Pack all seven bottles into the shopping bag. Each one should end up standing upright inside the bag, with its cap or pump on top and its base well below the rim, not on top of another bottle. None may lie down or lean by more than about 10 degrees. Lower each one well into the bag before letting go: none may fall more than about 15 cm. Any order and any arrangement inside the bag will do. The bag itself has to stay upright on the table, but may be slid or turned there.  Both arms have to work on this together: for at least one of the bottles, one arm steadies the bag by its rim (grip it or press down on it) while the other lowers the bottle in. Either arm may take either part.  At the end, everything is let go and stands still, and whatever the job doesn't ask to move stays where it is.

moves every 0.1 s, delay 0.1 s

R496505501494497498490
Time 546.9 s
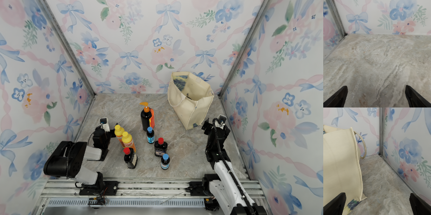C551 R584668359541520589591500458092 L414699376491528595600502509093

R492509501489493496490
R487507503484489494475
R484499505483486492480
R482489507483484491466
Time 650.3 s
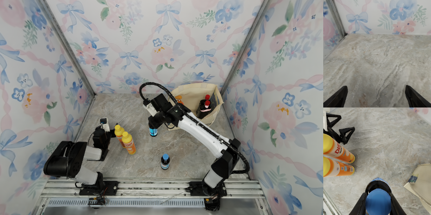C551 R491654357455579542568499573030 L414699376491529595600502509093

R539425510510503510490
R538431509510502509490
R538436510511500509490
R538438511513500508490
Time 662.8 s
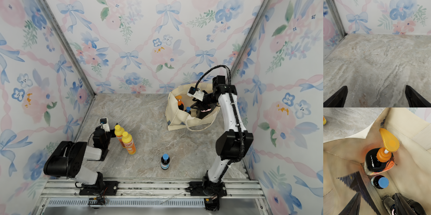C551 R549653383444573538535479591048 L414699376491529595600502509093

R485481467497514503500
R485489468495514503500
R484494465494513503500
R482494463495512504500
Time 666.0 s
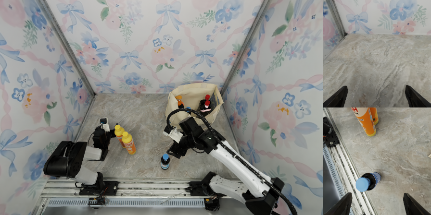C551 R515668322445581517549515586074 L414699376491529595600502509093

R500496504504503502500
R500496504504503502500
R500496503504502502500
R499497502503501502500
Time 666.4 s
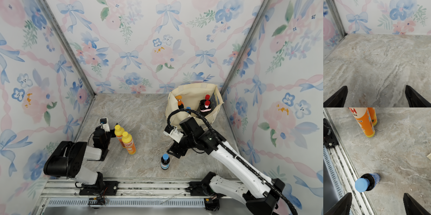C551 R515667322444581520550514586074 L414699376491529595600502509093

R499498501
hold
hold
hold
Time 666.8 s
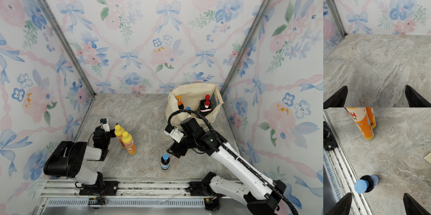C551 R515667323443579522551512585074 L414699376491529595600502509093

hold
R494505501503502499500
R489510502506505499500
R485518496506503498500
R485522493506503498500
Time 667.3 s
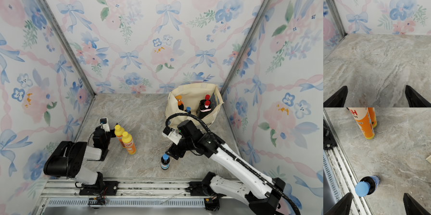C551 R513669321444580523550510586074 L414699376491529595600502509093

R487522494507502497500
R488522496508502496500
R492522494506500495500
R494525489504498494500
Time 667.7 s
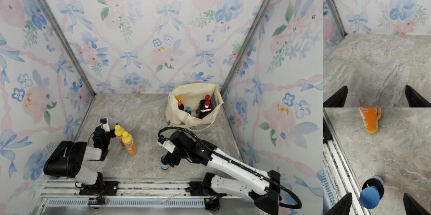C551 R509679316448582525547503588074 L414699376491529595600502509093

R497518493502499496479
R499510499501501498479
R499501505501502500488
R499499505
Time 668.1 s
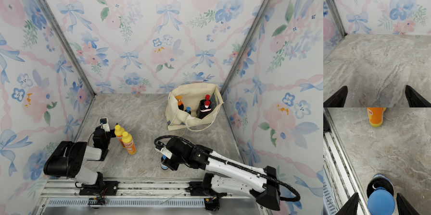C551 R508684312450583525545500589054 L414699376491529595600502509093

R500500504
R500501504
R500501503501501499460
R500501502500501499460
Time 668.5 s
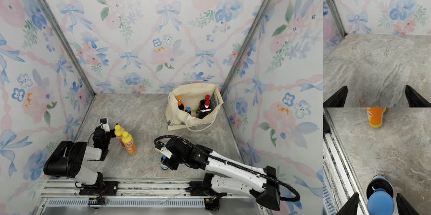C551 R507684313450583525545500589045 L414699376491529595600502509093

R500500501500501499464
R501500501500501499470
R500500500500500499470
R501500501500500499470
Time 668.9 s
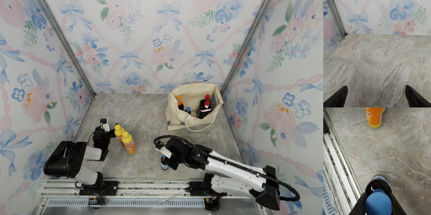C551 R507684313451583526546499589031 L414699376491529595600502509093

R501485501
R501470500
R501455500
R498442501502500504490
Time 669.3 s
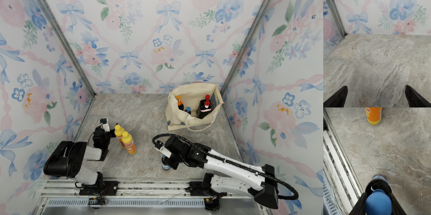C551 R508682313455586524546499589031 L414699376491529595600502509093

R496438501503500506490
R497441500502499505490
R500460499501500503490
R501476498
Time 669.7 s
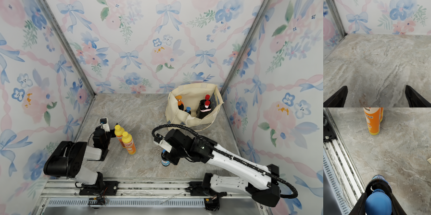C551 R507666314453585526546499589031 L414699376491529595600502509093

R501488497
R500489499501499503490
R497487501502499505490
R495485501503499506490
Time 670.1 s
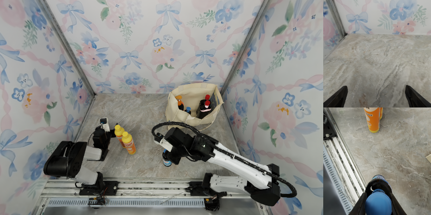C551 R508665313456586524546499589031 L414699376491529595600502509093

R495485500503499506490
R495486501503499506490
R496488501502499505490
R497492501502499504490
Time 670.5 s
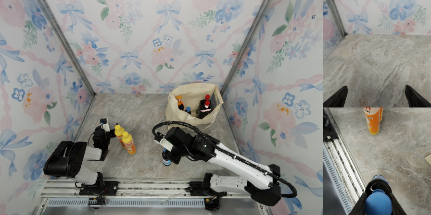C551 R508663313454585525546499589031 L414699376491529595600502509093

R497495501501500503490
R498498501
hold
hold
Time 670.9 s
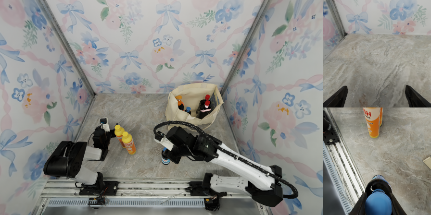C551 R508661314452583527547499589031 L414699376491529595600502509093

hold
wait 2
R514497500497503496490
R528493500495506492490
R538476508495511492490
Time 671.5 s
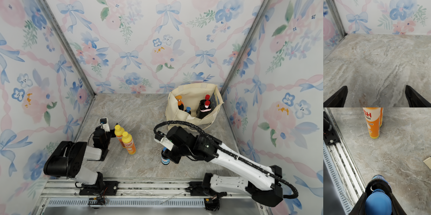C551 R508660314452584527547499588031 L414699376491529595600502509093

R543464514496515493490
R543456521498517496490
R541456523499517497490
R539460525500517498490
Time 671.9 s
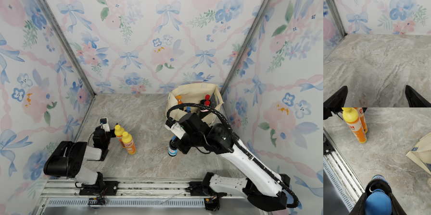C551 R519644321455581537563499578031 L414699376491529595600502509093

R536461526501517499490
R534462529503516500490
R532461533505515501490
R532464538508514501490
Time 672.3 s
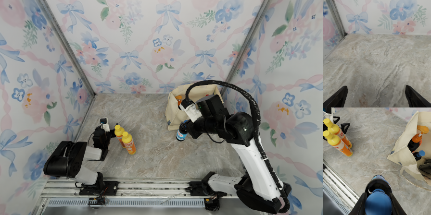C551 R531626332461575553579498562031 L414699376491529595600502509093

R531466542510514501490
R527477541508511499490
R523484539507508498490
R514493531504504498490
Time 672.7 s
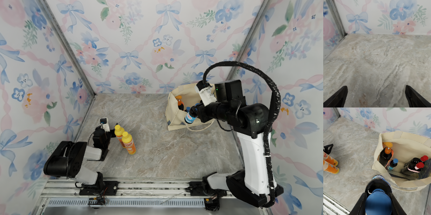C551 R542613345470567568589493545031 L414699376491529595600502509093

R514498533504503498490
R515499537504503498490
R516502540504503497490
R513505540503503497490
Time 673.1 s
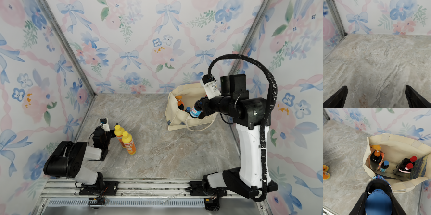C551 R549613352477566571592491539031 L414699376491529595600502509093

R509507538503500497490
R507509536
R509517539500499498490
R509525542498499499490
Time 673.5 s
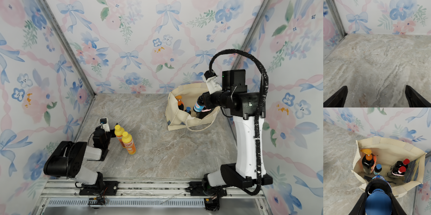C551 R553614361481566573593488535031 L414699376491529595600502509093

R509533543496498499490
R508538542495498499490
R505530534497497499490
R503527530498496499490
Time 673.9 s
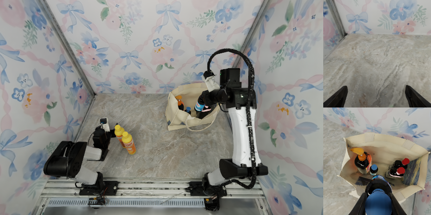C551 R557624371483570569593489535031 L414699376491529595600502509093

R502525526498496500490
R502525524498497500490
R502524521497497500490
R501523518497497500490
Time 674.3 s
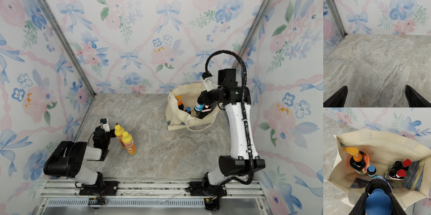C551 R559630377482572567592489537031 L414699376491529595600502509093

R501520515497497501490
R501519512497498501490
R500519511497498501490
R500519511497498501490
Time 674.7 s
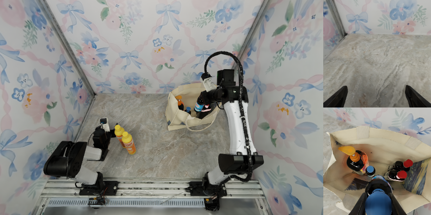C551 R560634379482573566592489538031 L414699376491529595600502509093

R500519510497498501490
R500519510497498500490
R500518509497498500490
R499515508497498500490
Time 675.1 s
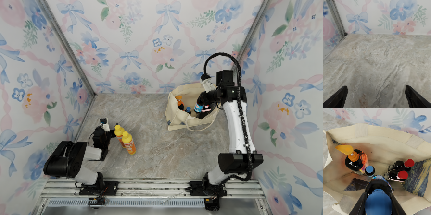C551 R560636380482574565592490538031 L414699376491529595600502509093

R499513507497498501490
R499512506497498501490
R499511506
R499510505
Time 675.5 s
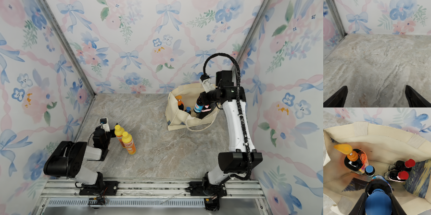C551 R560637381481575564592490539031 L414699376491529595600502509093

R499509505
R499506503
R499503501
hold
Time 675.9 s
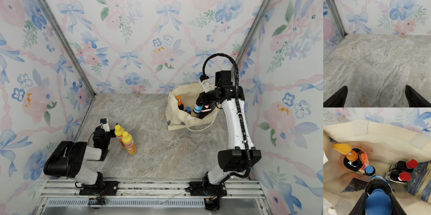C551 R560639382480576562591491540031 L414699376491529595600502509093

hold
hold
hold
R501507506501499499490
R502512513502498499490
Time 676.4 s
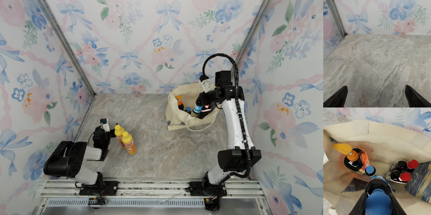C551 R560640383480576562591491540031 L414699376491529595600502509093

R504523516500497499490
R505528518498497499490
R504529517498497499490
R503528515498497499490
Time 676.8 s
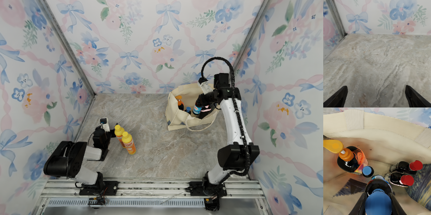C551 R561648387479577560590492542031 L414699376491529595600502509093

R501525512498496500490
R501522511499496500490
R500521511499497501490
R500523510498497501490
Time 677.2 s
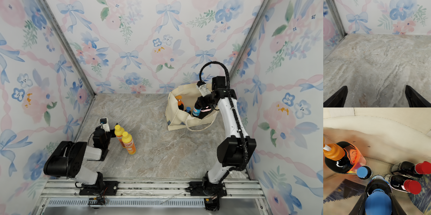C551 R562657391478580556589493545031 L414699376491529595600502509093

R499523509498497501490
R499523508498497501490
R499523507498497501490
R499521506498497501490
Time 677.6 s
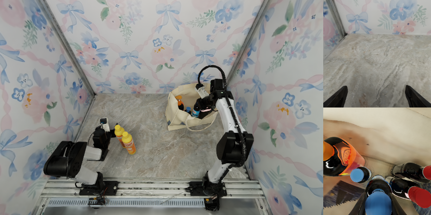C551 R563665393476581554588494547031 L414699376491529595600502509093

R499514504
R498512503498498501490
R498511503
R498512502
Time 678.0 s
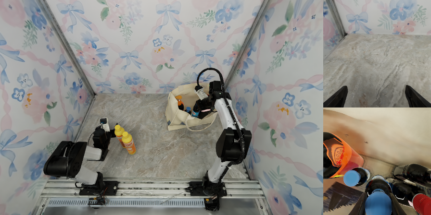C551 R563670395475581553587495549031 L414699376491529595600502509093

R498514500497499502490
R498513499496499502490
R498512498496499502490
R498511498497499501490
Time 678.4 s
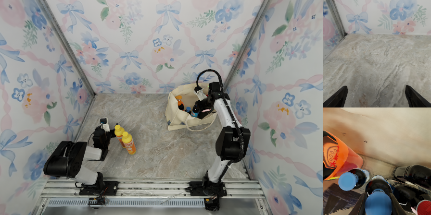C551 R563674397475582551587496549031 L414699376491529595600502509093

R498510497497499501490
R498508497497499501490
R498506497497499501490
R498505496497499501490
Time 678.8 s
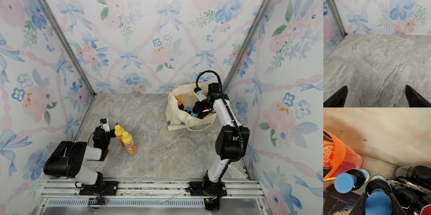C551 R563676397474582551587497549031 L414699376491529595600502509093

R498503496497499501490
R498503496
R498503495
R498502495
R499501495
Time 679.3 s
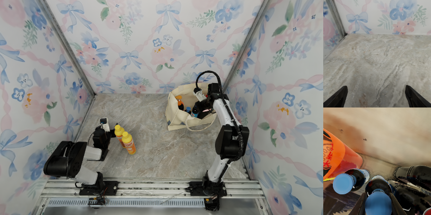C551 R563677397474583550587497550031 L414699376491529595600502509093

R499501496
R500500497
hold
hold
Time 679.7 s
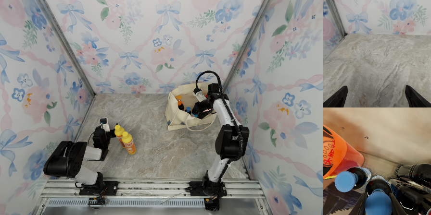C551 R563677396473584548586499550031 L414699376491529595600502509093

R500498501
R500498502
R500498502
R500497502
R500497502
R500497501
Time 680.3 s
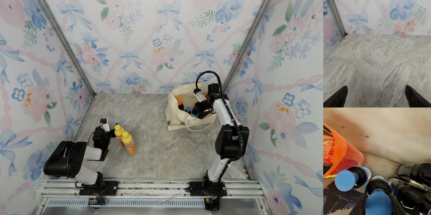C551 R563678396473584548586499550031 L414699376491529595600502509093

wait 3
R500507502
R500514503500499500490
R501520503
R501524503500498500490
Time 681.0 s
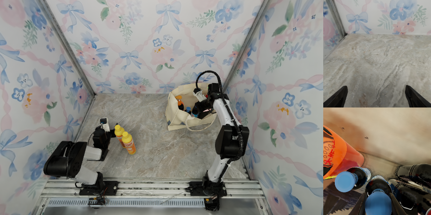C551 R563678396473583548586498550031 L414699376491529595600502509093

R501524501
R500520501
R500513501500499500515
R500509500500499501515
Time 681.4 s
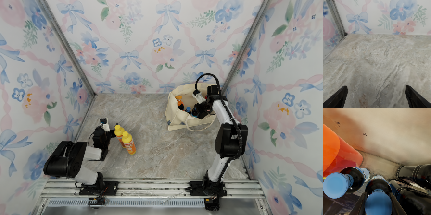C551 R563682397473584548586499551031 L414699376491529595600502509093

R499509499500500501513
R501511496
R501514493496501499500
R502515491494501499500
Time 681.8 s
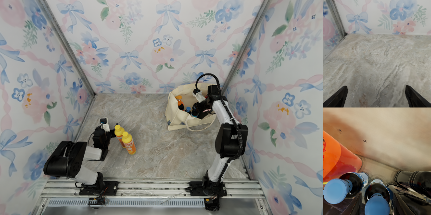C551 R563681399471581552585497552044 L414699376491529595600502509093

R503506490496501497500
R505493491499502494500
R504485491501502493500
R503477490503501493500
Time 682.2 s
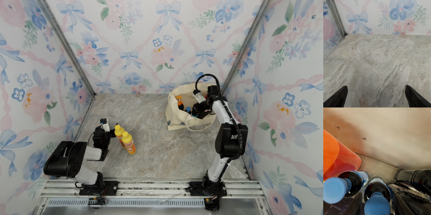C551 R563682399472582551586497552044 L414699376491529595600502509093

R501470490505501494500
R497468490506501495500
R490461487507500497500
R483454485509501498500
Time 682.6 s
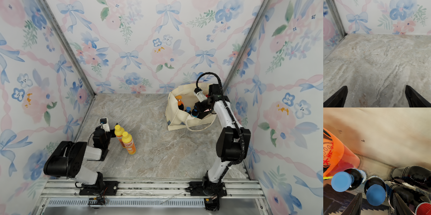C551 R564674397476580555586491550044 L414699376491529595600502509093

R475448481510500501500
R469444479510501504500
R464447476509501507500
R460450475507500510500
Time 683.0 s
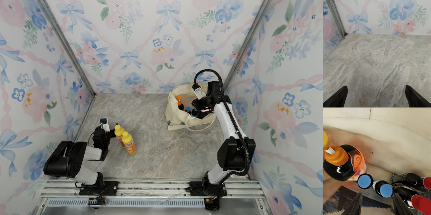C551 R556659392473572564584486552044 L414699376491529595600502509093

R456454473506499511500
R454456472505498512500
R455463472504497511509
R459469474502497510509
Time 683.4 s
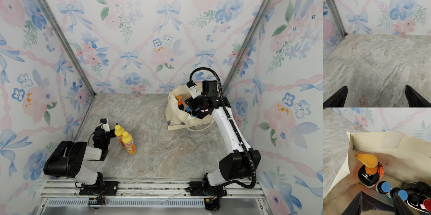C551 R541647384464565567583489555046 L414699376491529595600502509093

R470478480501498508506
R470483481500497507518
R468486479499496506518
R463486475499495506509
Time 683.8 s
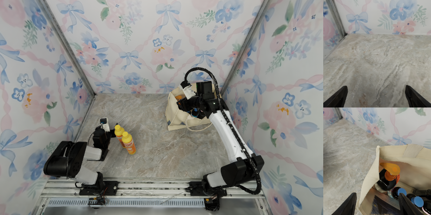C551 R530642379456561566580495559065 L414699376491529595600502509093

R462488473499494506505
R463491473499494505505
R464495473498495505500
R476498481498497503500
